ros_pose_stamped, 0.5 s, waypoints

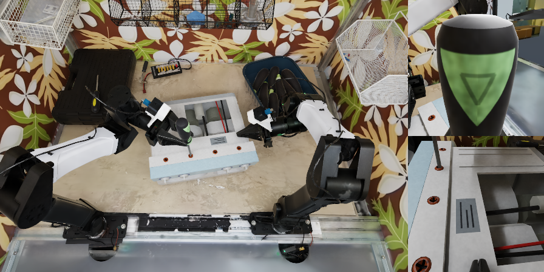R 245 -171 180, -2 93 -37, 100 3 3, 0. L 176 -3 288, -47 -88 0, -88 47 -3, 29. Camera -113 -36 834, 48 -2 -88, -2 -100 1
right_pose: {position: {x: 0.2450, y: -0.1709, z: 0.1802}, orientation: {x: -0.572, y: -0.598, z: -0.399, w: 0.395}}
right_gripper: {position: 0.0000}
left_pose: {position: {x: 0.1765, y: -0.0026, z: 0.2883}, orientation: {x: 0.354, y: -0.612, z: 0.371, w: 0.602}}
left_gripper: {position: 0.0294}

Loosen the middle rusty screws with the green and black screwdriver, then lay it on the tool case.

right_pose: {position: {x: 0.2383, y: -0.1753, z: 0.1629}, orientation: {x: -0.584, y: -0.611, z: -0.367, w: 0.388}}
left_pose: {position: {x: 0.1756, y: -0.0023, z: 0.2803}, orientation: {x: 0.430, y: -0.561, z: 0.424, w: 0.566}}
left_gripper: {position: 0.0000}
